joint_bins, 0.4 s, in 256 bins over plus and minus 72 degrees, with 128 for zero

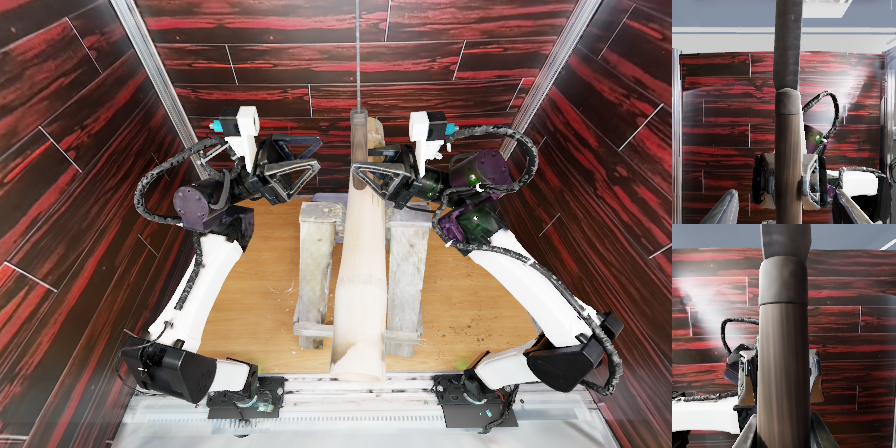R joints 35 84 96 19 -47 24, 239 20 594, 5 94 34, 100 -5 0, 25. L joints -14 79 86 56 61 -59, 241 94 610, 2 -91 42, -100 -1 1, 54. Camera -118 58 878, 63 0 -78, -1 -100 -1

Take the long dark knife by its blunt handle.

128 128 128 128 128 128 0 128 128 128 128 128 128 152
